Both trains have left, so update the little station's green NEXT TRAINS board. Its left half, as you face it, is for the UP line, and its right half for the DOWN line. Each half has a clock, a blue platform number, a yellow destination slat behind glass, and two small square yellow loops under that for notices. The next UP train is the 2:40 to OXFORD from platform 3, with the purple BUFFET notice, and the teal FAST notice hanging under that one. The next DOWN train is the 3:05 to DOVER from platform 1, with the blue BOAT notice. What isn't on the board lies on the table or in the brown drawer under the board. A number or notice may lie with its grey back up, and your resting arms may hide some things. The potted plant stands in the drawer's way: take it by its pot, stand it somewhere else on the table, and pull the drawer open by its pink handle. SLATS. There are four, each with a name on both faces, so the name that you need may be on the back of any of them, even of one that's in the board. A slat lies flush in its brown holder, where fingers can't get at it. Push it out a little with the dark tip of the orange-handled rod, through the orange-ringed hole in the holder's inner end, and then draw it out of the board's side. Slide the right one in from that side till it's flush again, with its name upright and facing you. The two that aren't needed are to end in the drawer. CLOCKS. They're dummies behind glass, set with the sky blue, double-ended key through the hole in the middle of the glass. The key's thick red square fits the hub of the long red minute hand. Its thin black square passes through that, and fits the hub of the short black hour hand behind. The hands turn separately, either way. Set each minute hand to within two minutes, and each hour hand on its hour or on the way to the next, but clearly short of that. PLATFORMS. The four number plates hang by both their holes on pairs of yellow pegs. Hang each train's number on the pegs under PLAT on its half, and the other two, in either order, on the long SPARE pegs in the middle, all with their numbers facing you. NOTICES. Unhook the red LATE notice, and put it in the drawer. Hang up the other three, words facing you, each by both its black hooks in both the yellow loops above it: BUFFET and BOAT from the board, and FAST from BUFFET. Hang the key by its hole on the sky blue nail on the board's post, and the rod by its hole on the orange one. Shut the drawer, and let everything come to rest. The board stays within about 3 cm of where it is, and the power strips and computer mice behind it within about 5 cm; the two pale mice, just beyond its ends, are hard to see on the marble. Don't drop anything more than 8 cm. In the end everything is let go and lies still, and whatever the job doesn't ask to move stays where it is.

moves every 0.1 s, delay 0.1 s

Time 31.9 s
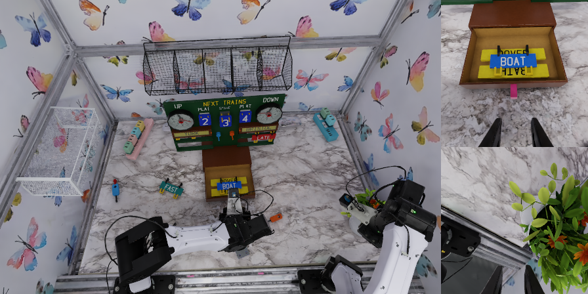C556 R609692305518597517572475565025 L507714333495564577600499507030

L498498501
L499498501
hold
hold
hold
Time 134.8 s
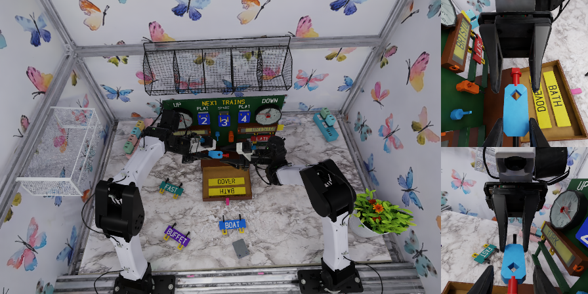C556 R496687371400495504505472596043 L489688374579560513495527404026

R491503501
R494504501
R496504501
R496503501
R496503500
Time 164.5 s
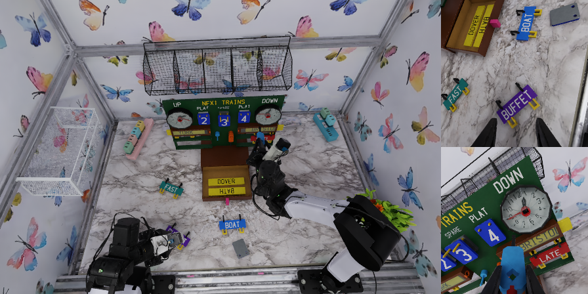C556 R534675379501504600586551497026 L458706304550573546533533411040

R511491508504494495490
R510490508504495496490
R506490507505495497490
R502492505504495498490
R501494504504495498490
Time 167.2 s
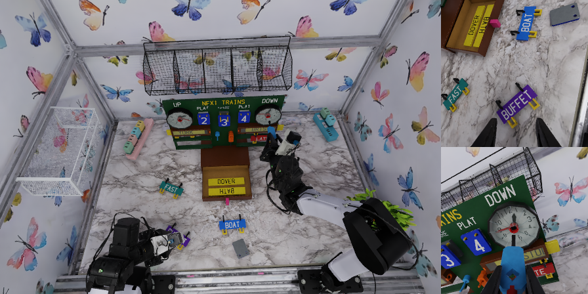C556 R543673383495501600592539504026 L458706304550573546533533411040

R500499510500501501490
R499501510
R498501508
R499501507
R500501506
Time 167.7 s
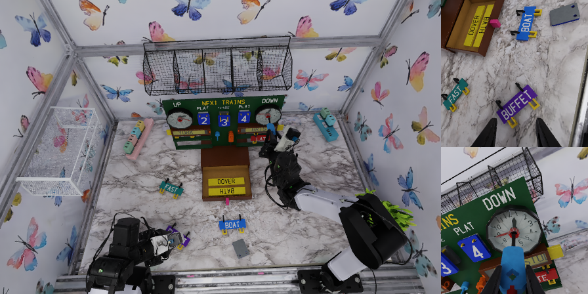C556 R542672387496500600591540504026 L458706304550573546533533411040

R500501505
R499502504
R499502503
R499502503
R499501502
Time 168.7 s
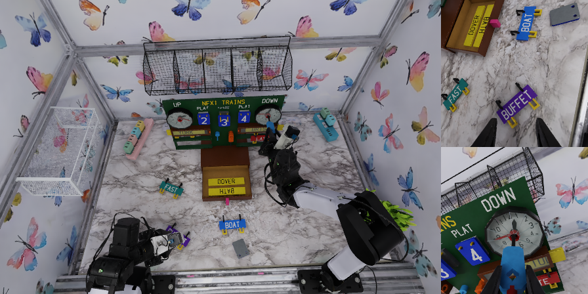C556 R542673389496500600591541504026 L458706304550573546533533411040

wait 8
R501501500
hold
hold
hold
hold
hold
R500501501
R500501503
R500501505
R500498506
R499497507
R499498507
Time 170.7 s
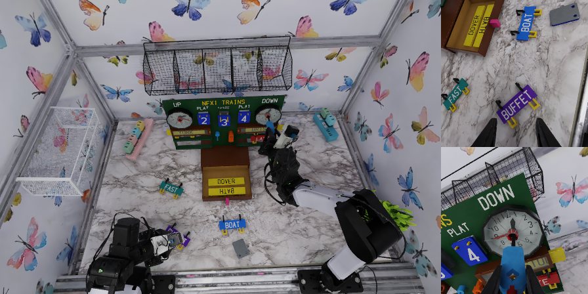C556 R542674390496501600591540503026 L458706304550573546533533411040

R499498507
R499498507
R500498505
R500499502
hold
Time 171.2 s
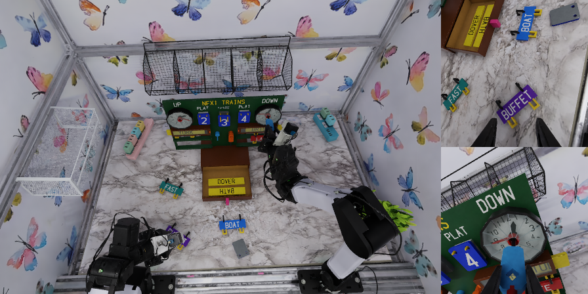C556 R542673393496501600591540504026 L458706304550573546533533411040

hold
R500499500499500509490
R500499500499500517490
R500500500499500524490
R501500500499499527490
R501500500499499529490
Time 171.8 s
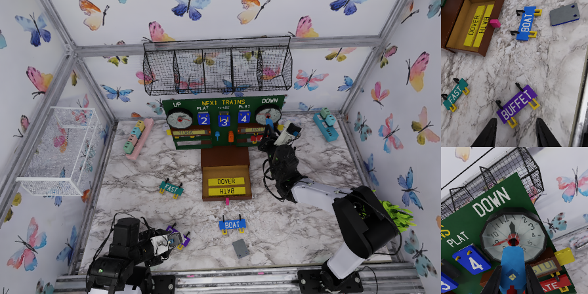C556 R542673393496501600584553503026 L458706304550573546533533411040

R501500500499499529490
R500500499499499530490
R500500499499499530490
R501500500500499530490
R501500499500499530490
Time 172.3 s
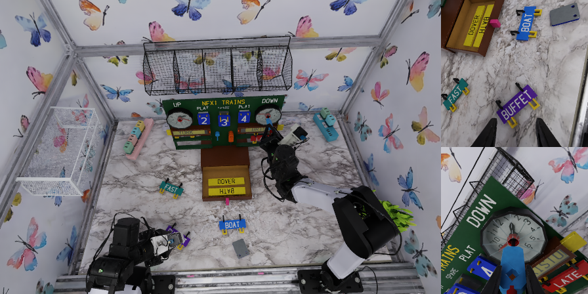C556 R542673393495501600561579502026 L458706304550573546533533411040

R500500499500499530490
R500500499500499530490
R501500499500499531490
R501500499500499531490
R500500499500499531490
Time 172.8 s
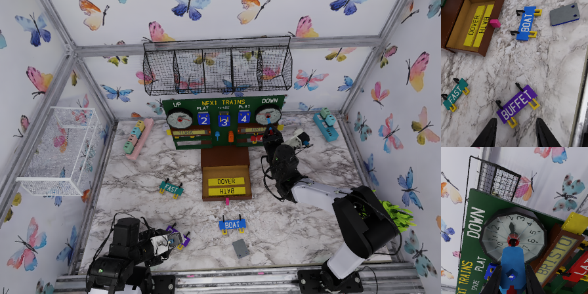C556 R542673393495501600530595500026 L458706304550573546533533411040

R500500499500499530490
R500500499500499530490
R500500499500499530490
R500500499500499531490
R500500499500499531490
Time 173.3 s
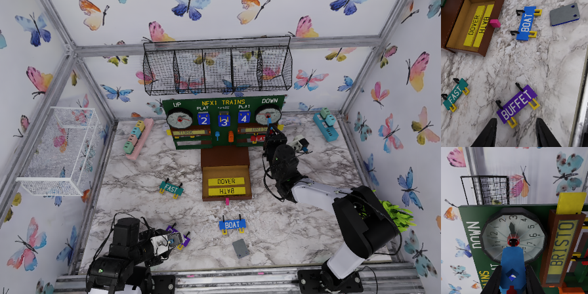C556 R543674393495502600494600498026 L458706304550573546533533411040

R500500499501499522490
R501500499501499514490
R500500499501499507490
R500500499501499504490
hold
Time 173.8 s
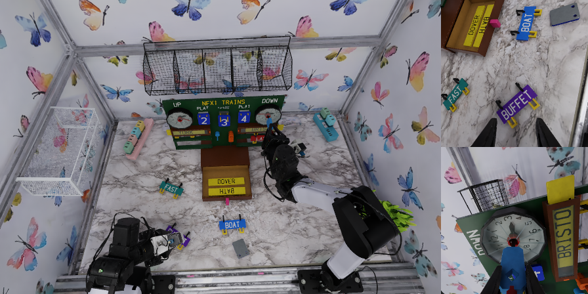C556 R543674393495502600473596497026 L458706304550573546533533411040

hold
hold
hold
hold
hold
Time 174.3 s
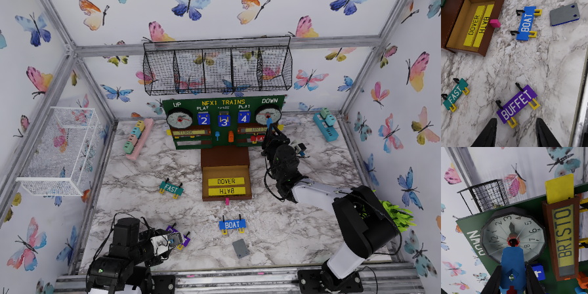C556 R543674393494501600472596497026 L458706304550573546533533411040

hold
hold
R499500498500500495490 L503493505496497493500
R499500497501500489490 L507487511492494487500
R499500493501500490490 L510481516490493481500
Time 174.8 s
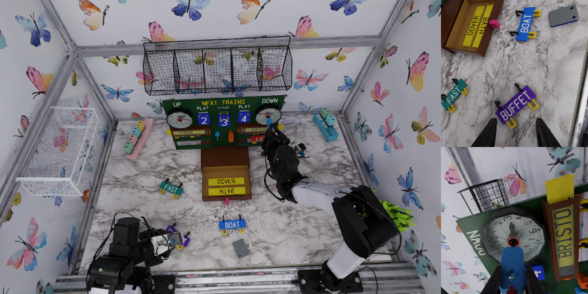C556 R543674393494501600473596498026 L458707304551574544535529411040

R500500490500501492490 L514473519491494478500
R501500488500501495490 L515468521492494476500
R500499485499501496490 L516466521492494476500
R500499478499501496490 L516467521491494475500
R501498472499501497490 L516467521491494475500
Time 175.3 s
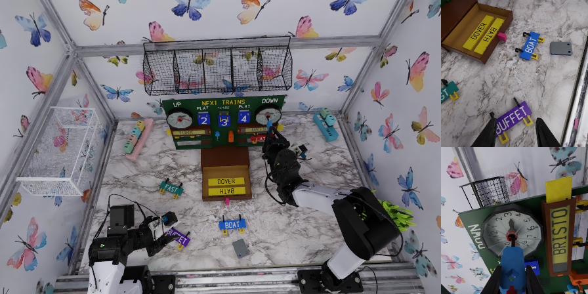C556 R543675390493499600478598499026 L461701310564567537547504412040

R498495472500493495490 L515467521489494475505
R495490477502487493490 L514467521489494476505
R488487482503480491490 L514466521488495476500
R481489485504476490490 L514466520488496476500
R475491484504473489490 L514466520487496476500
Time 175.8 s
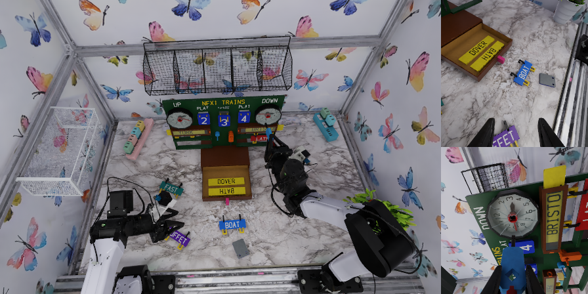C556 R541673381480498598482598498026 L465694318578554532551475418044

R471493482504472489490 L513466520486496476500
R469492479505471489490 L513465520486497477500
R469492477506471489490 L513464521485498477500
R469494475507471489490 L513464521485499477500
R468495474507472489490 L513464521484500477500
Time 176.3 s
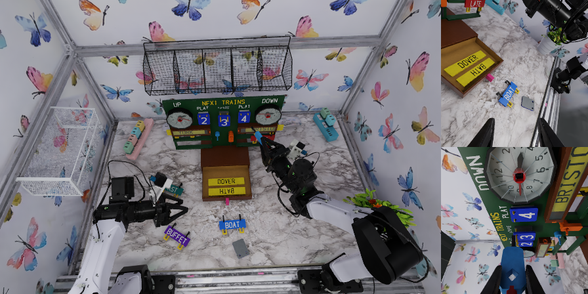C556 R532671375449496586492600500026 L469686325589538527545446429044

R468494472508472490490 L514464520484501478500
R468493471509472490490 L514463520483502478500
R469492470510472491490 L513463521483502479500
R469490469511472492490 L512462522483503480500
R469489470512472493490 L512463522482504481500
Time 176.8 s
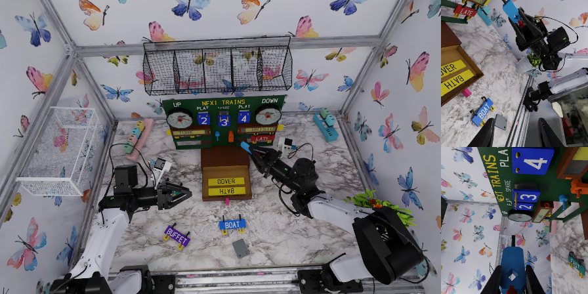C556 R521671365422496563500600507026 L474677333596519522528421446044

R469488471512472493490 L512464522481504481500
R469490471513472494490 L509474514486504487500
R469492471513473494490 L505479507493503492500
R470494470513473495490 L502482503499502495500
R470493469513473496490 L501489500
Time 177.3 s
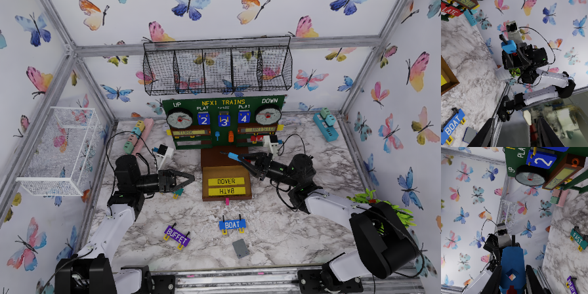C556 R511669355406495533502598520026 L477670340598505517512408462044

R479493477510480497490 L500495500
R482493480510482498490 L500497500
R484493482510483498490
R483495483510483498490
R487495487507488499490
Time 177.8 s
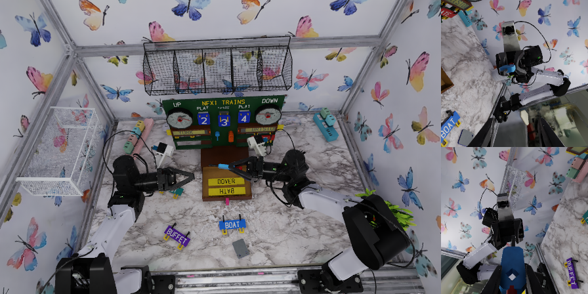C556 R504668347400495508498595530026 L477667340599503516509408461045

R489496489506490499490
R490497491505491499490
R489496493505491499490
R489496493505491499490
R489497493505492499490
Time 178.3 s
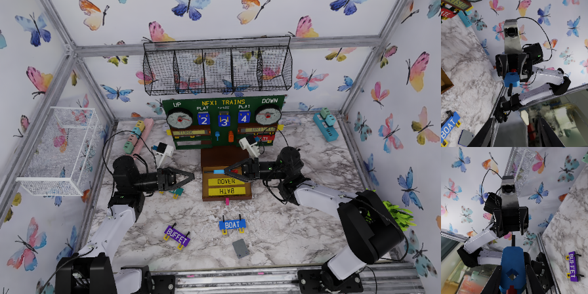C556 R500667343400495494494593535026 L477667340599503516509409461045

R489498493504492499490
R490500495503494499490
R493500498501496499490
R495499499
R496498501
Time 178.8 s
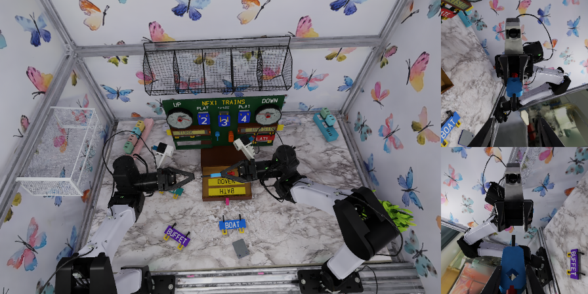C556 R498668341401496486491592539026 L477667340599503516509409461045

R496497501
R496497502
R497498501
R498500501
R499502501
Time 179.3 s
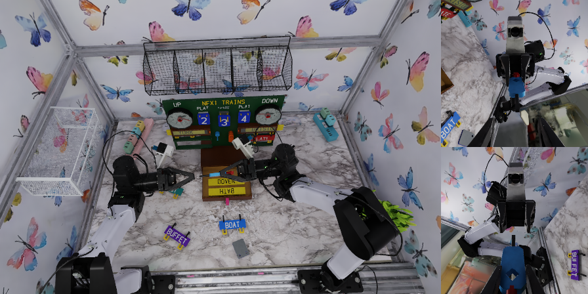C556 R497666341401496485490591539026 L477667340599503516509409460045

hold
hold
hold
hold
L509502500
L518503500500499501500
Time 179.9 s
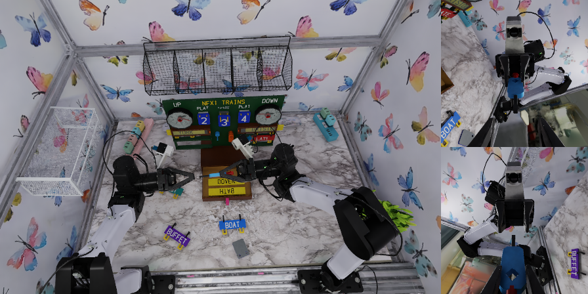C556 R497667341401497485491592538026 L477668340599503516509409461045

L525502502
L524500506
L516499508501497500500
L513497509501496500500
L512495508502497499500
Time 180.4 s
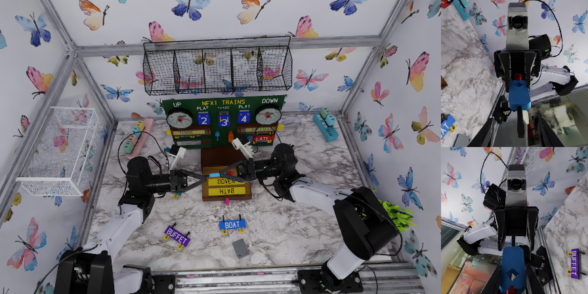C556 R497667341401497485491592538026 L486670339599505514510408462045

L509493507502497499500
L507493506502498499500
L504492505502498499500
L506491505503498499500
L508491505503499499500
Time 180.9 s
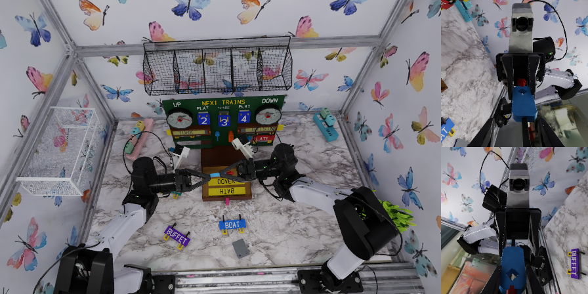C556 R497667341401497485491592538026 L489671340599506516511408463045

L508491505503499499500
L508490506503498498500
L509489506503498498500
L509489506503498498500
L506489506503499498500
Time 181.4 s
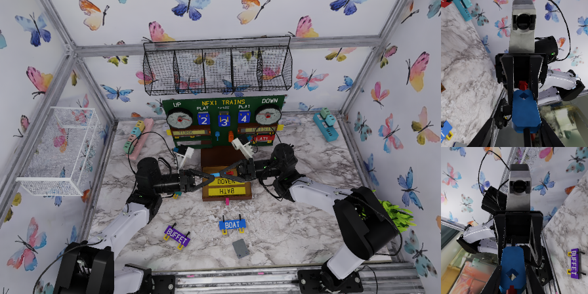C556 R497667341401497485491592538026 L492672340599506515511408463045

L503488506503499498500
L501488506503499498500
L501488505503499499500
L501488505503499499500
L501488505503499499500
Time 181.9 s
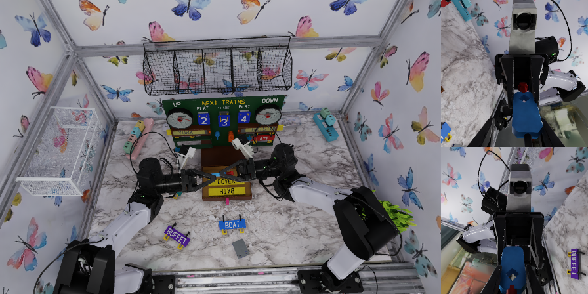C556 R497667341401497485491592538026 L493672340599506516511408463045

L501491504
L501495502
L500498501
hold
hold
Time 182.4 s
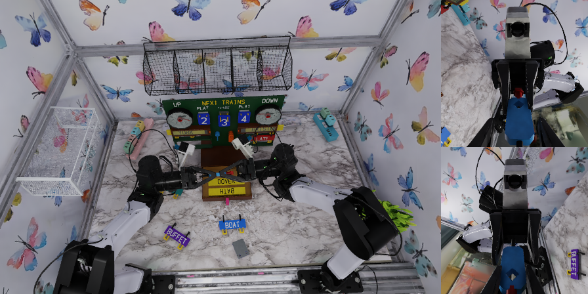C556 R497667341401496485491592539026 L493669342598505517511408461045

L500499500501500499470
L500499500501500499470
L500499500501500500483
L500500499500500500489
L500500499500500500489
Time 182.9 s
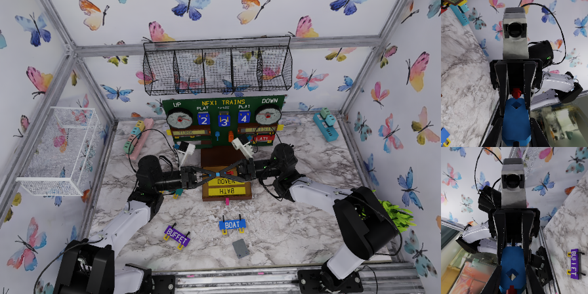C556 R497667341401497485491592538026 L493669342599504516510409461026

L500500499500500500489
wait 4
R500499500501500500515
R500499500501500500515
R500499500501500500511
hold
hold
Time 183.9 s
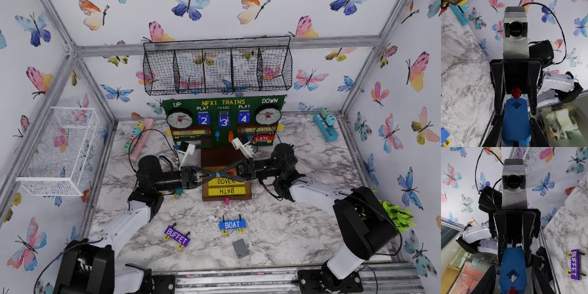C556 R497667341401496485491592539039 L493669342599504516510409461026

hold
R512501501
R522502503
R527502503
R523502501
R519503497
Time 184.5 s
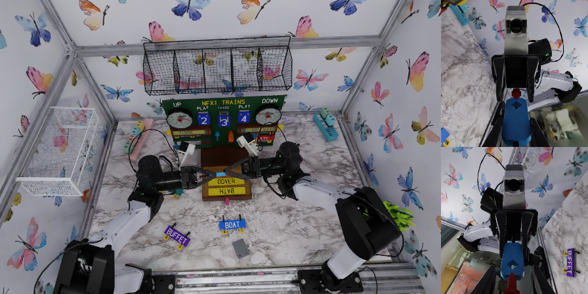C556 R502667343401496486491591540039 L493669342599504516510409461026

R517503496
R517504496497499499500
R517504498
R515503497
R513504497
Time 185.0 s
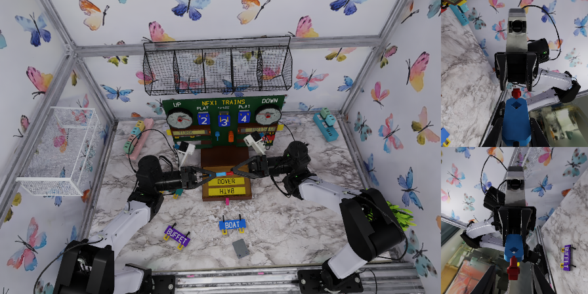C556 R507667343401496485491591541039 L493669341599504516510409461026

R513504497
R513504498
R511504497
R508504497
R505504496
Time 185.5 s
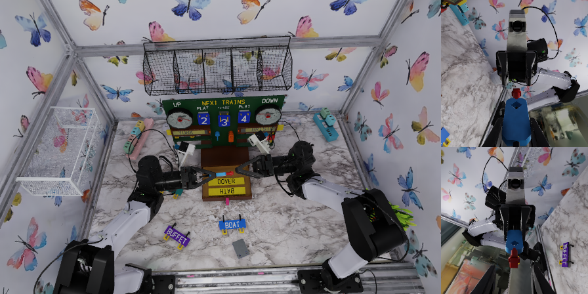C556 R510667344401496485490591541039 L493669341599504516510409461026

R504504497
R504504497
R504504498
R503503499
R502501500
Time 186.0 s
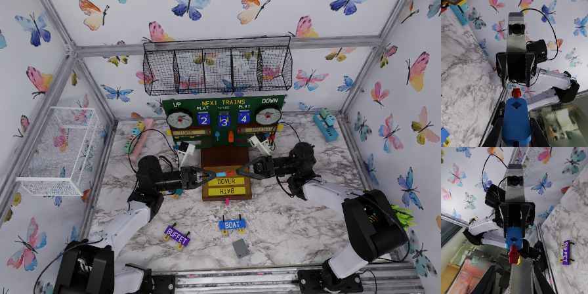C556 R511667343401497485491591539039 L493669341599504516510409461026

hold
hold
hold
hold
R508495489501507498500 L492502512501493500490
R515490477502514496500 L483504524501486501490
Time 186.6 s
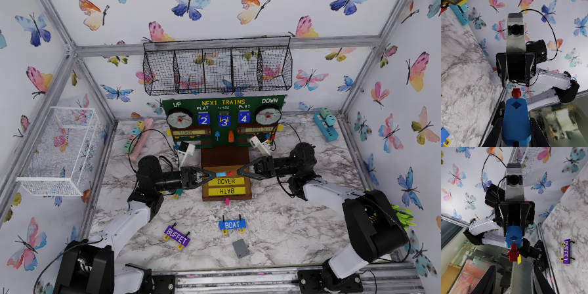C556 R512668342401497485491592538039 L493669341599504516510408461026

R515490478503515495500 L483504524502485501490
R515491480503518494500 L480503529503482501490
R514501484499521492500 L480503531504481502490
R512511488495519491500 L483501527504484501490
R514506485496520491500 L482501529505482502490
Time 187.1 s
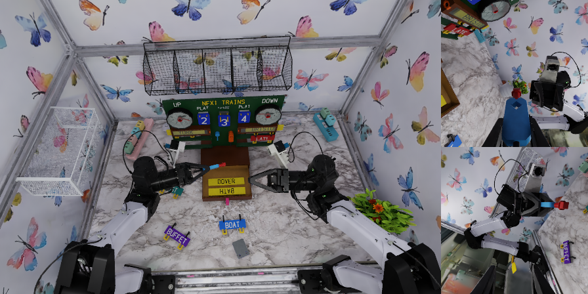C556 R519659330400499503501588547039 L487671350594506535519408465026

R515506484496522490500 L481502531505480502490
R513510486495519491500 L483502527504483502490
R516508485496520490500 L480502529504481502490
R518510485494522489500 L479503531505480502490
R516512489494520490500 L481503528504482502490
